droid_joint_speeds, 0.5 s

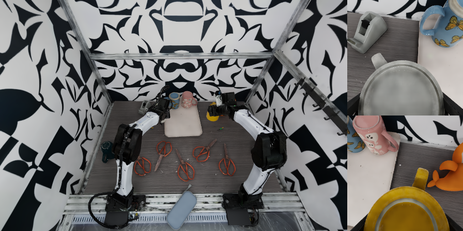R joints 10 105 86 -28 -3 -2, 501 -215 182, 67 16 -73, 22 -98 -1, 81. L joints -23 118 92 -23 -22 -22, 519 147 124, 68 10 -72, 13 -99 -1, 83. Camera -126 69 901, 63 -2 -78, -1 -100 1

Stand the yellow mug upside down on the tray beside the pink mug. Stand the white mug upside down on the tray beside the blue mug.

[0.13, 0.85, 0.83, 0.03, -0.54, -0.58, 0.58, -0.14, 0.62, 0.68, 0.13, -0.01, 0.00, 0.56]
